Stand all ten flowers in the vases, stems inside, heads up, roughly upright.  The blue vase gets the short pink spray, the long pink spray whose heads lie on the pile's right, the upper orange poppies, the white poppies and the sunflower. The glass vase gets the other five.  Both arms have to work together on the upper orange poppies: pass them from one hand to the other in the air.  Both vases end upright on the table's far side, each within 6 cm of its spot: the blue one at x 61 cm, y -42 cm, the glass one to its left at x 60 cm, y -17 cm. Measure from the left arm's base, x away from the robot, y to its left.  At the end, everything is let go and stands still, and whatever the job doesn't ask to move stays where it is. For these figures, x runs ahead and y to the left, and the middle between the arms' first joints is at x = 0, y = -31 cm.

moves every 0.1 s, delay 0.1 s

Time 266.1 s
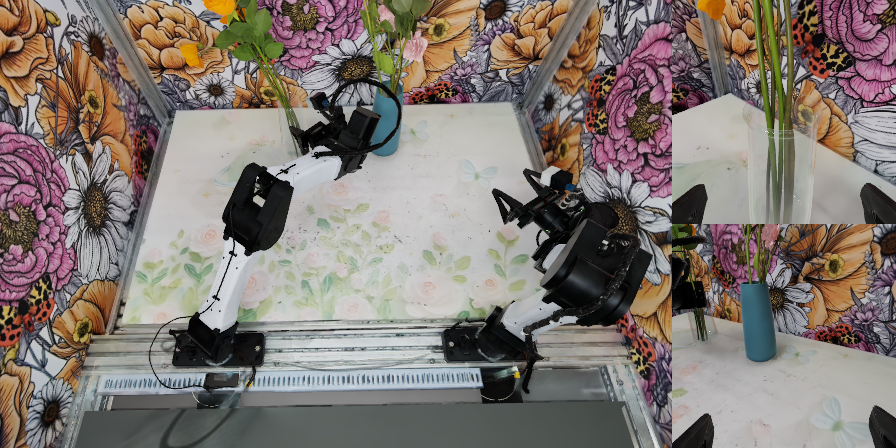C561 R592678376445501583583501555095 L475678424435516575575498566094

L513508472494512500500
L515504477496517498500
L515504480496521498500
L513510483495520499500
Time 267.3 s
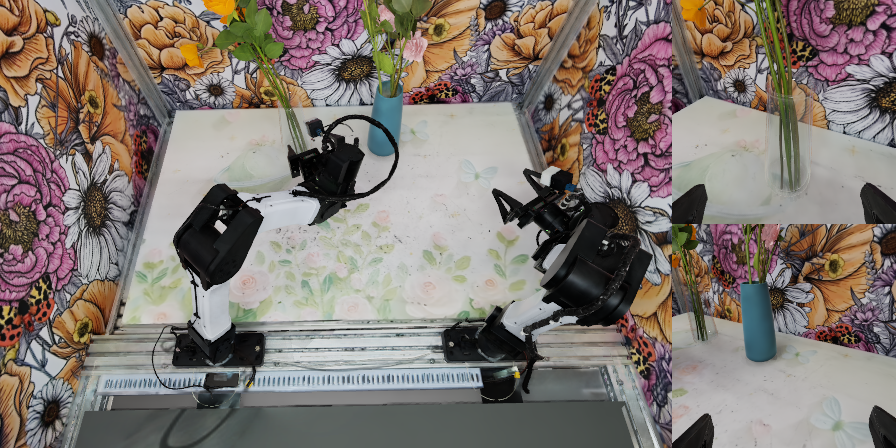C561 R592678376445501583583501555095 L477675405460516590591500541094

L517512493495515500500
L517511494496515500500
L517511497496513500500
L516513499496512500500
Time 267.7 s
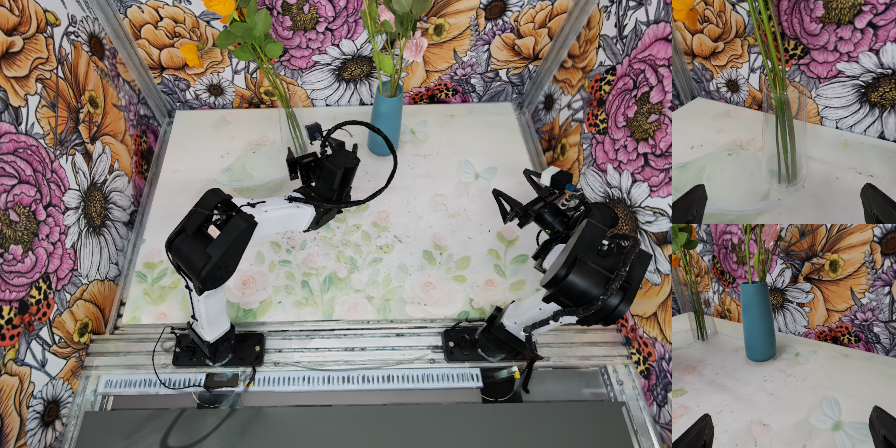C561 R592678376445501583583501555095 L477675402465516592593500536094

L516513500496510500500
L515514500495510500500
L515514500495509500500
L514514500495509500500
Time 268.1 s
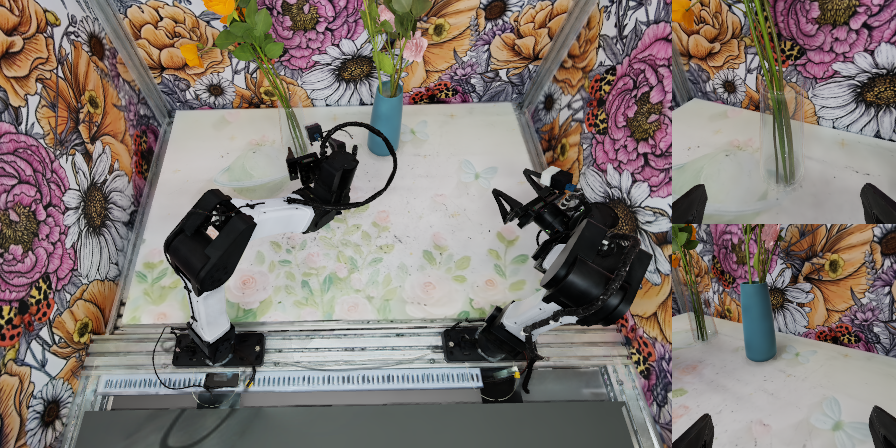C561 R592678376445501583583501555095 L478675403467516593594499534094

L513513500495508500500
L509512500496506501500
L506509500497504501500
L503506500498502500500
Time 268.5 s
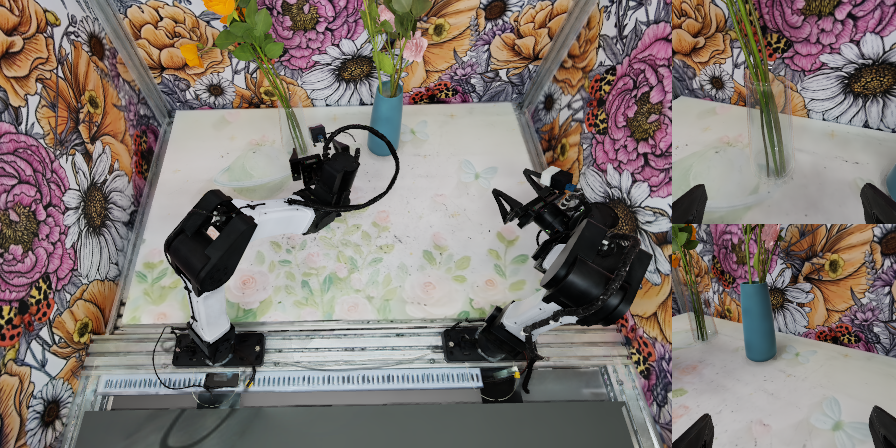C561 R592678376445501583583501555095 L481677403472519594596501528094

L501504500
L500502500
hold
hold
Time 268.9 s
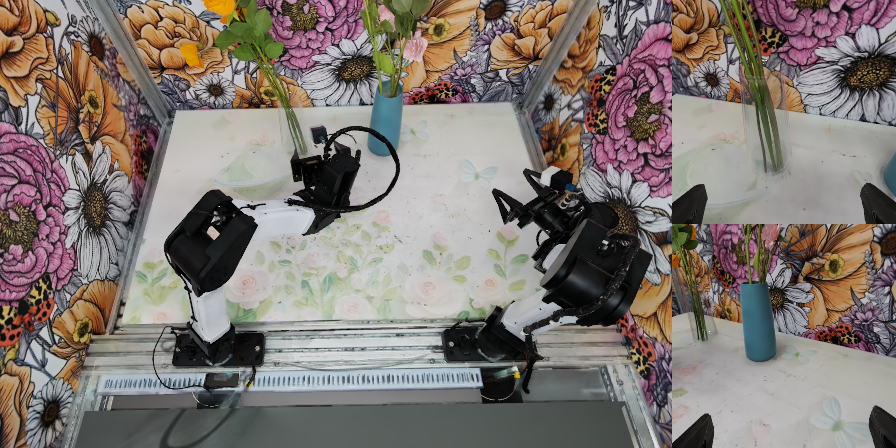C561 R592678376445501583583501555095 L481678403474520594596501527094

hold
hold
hold
hold
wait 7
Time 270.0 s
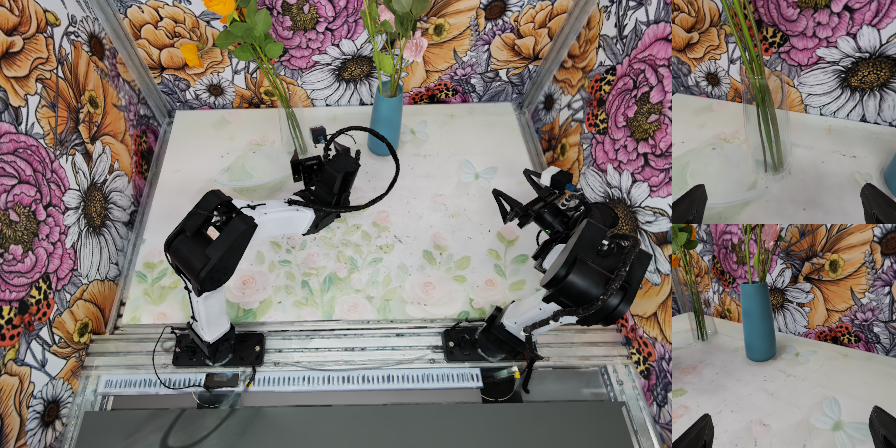C561 R592678376445501583583501555095 L481678403473520594596501527094

done
